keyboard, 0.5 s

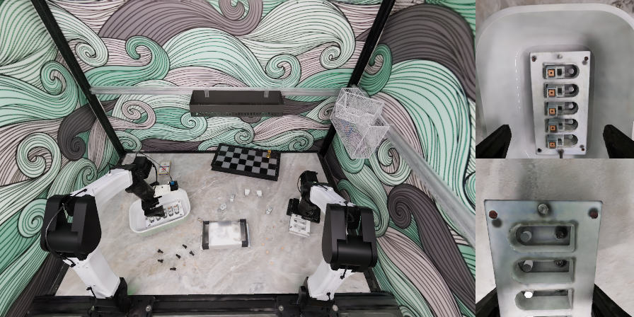R 275 807 441, 5 99 16, 95 0 -30, 80. L -315 768 468, 24 97 10, 36 0 -93, 91. Camera 854, 1 72 69, 100 -1 0

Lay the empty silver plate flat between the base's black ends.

R> a54 r23 s14 i1 q20 l2 x20
